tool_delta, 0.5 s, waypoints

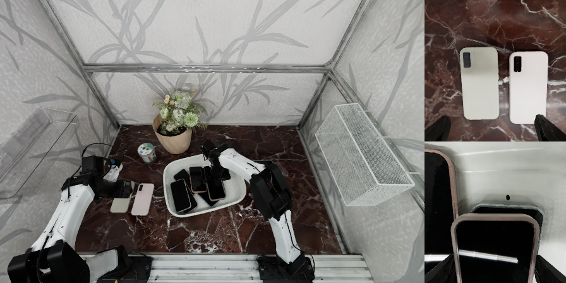R 8 809 410, -11 99 5, 97 10 20, 77. L -392 732 323, -1 94 34, 100 2 -2, 87. Camera 847, 0 78 62, 100 0 0

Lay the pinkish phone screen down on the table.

R502494449523513517479 L509544475478526476501
